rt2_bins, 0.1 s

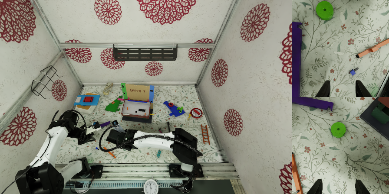R 178 89 121, 51 30 -81, 55 -84 3, 43. L 175 275 118, 16 -38 -91, -90 -43 3, 34. Camera -130 -64 879, 64 0 -77, -1 -100 0

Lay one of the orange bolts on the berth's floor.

0 123 133 125 127 130 134 136 130 130 130 128 128 134 162
